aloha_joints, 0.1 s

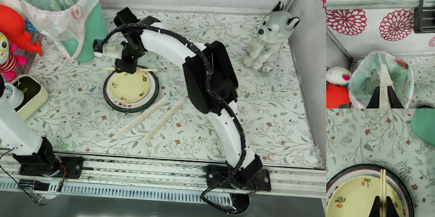R joints 43 133 114 -49 -25 -41, 347 119 92, 0 56 -83, 100 0 0, 8. L joints 4 106 135 -63 6 4, 475 321 416, 83 -5 -55, -7 -100 -1, 13. Camera -98 -76 717, 43 3 -90, 6 -100 -1
[0.073, 1.851, 2.349, -1.095, 0.106, 0.074, 0.14, 0.755, 2.314, 1.990, -0.854, -0.436, -0.711, 0.08]

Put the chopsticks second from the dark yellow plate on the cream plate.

[0.074, 1.878, 2.351, -1.113, 0.100, 0.064, 0.00, 0.753, 2.311, 1.984, -0.855, -0.432, -0.707, 0.00]
